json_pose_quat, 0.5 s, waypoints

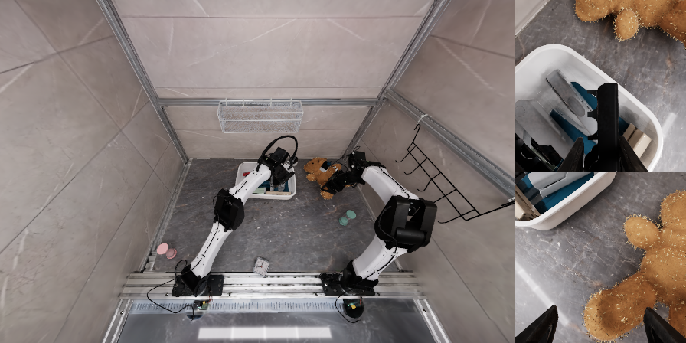R 418 -308 141, 33 36 -87, 72 -69 -1, 79. L 472 -92 137, 33 -47 -82, -81 -58 0, 29. Camera -47 65 801, 64 0 -76, -1 -100 0
{"right": {"position": [0.418, -0.308, 0.141], "rotation": [0.102, -0.891, -0.377, -0.231], "gripper": 0.079}, "left": {"position": [0.472, -0.092, 0.137], "rotation": [0.139, 0.847, -0.436, 0.268], "gripper": 0.029}}

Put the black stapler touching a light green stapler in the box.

{"right": {"position": [0.419, -0.308, 0.140], "rotation": [0.103, -0.891, -0.379, -0.230], "gripper": 0.080}, "left": {"position": [0.482, -0.099, 0.098], "rotation": [0.139, 0.848, -0.433, 0.271], "gripper": 0.000}}
